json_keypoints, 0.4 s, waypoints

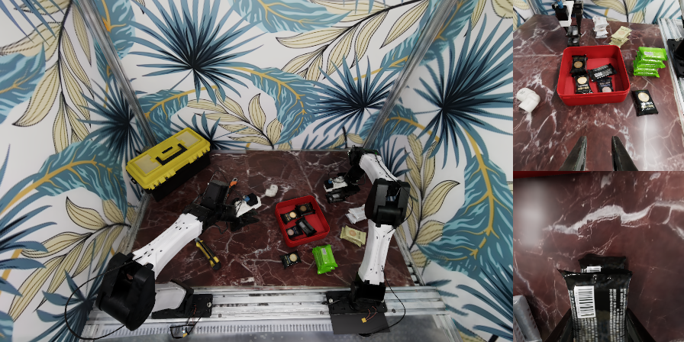R 430 -346 48, -5 18 -98, 98 19 -2, 42. L 251 53 174, 13 -83 -54, -99 -16 1, 22. Camera -109 70 895, 62 -3 -78, -2 -100 2
{"right": {"points": [436.5, -367.0, 165.9, 399.4, -351.8, 48.6, 460.5, -340.0, 47.3]}, "left": {"points": [235.4, 153.4, 238.5, 230.2, 49.8, 174.6, 271.7, 56.6, 174.0]}}

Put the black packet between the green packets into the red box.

{"right": {"points": [415.7, -321.4, 222.7, 378.2, -307.1, 105.7, 436.7, -292.5, 104.2]}, "left": {"points": [235.4, 153.4, 238.6, 229.9, 49.9, 174.6, 271.6, 56.7, 173.9]}}
